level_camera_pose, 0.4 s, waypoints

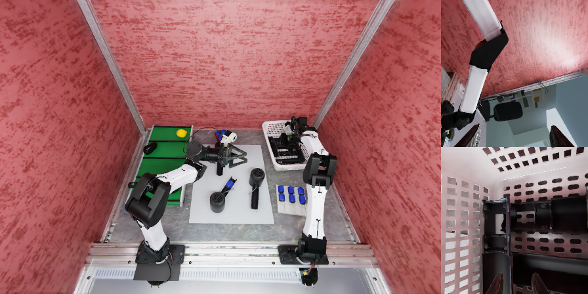R 371 833 706, -36 83 44, 93 37 5, 21. L 95 566 405, 97 -15 -20, -18 -97 -18, 56. Camera 893, 1 78 63, 100 -1 0
R593708427464583544593537505021 L524641351597485480482403482056

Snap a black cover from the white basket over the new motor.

R589713429463582544592538508022
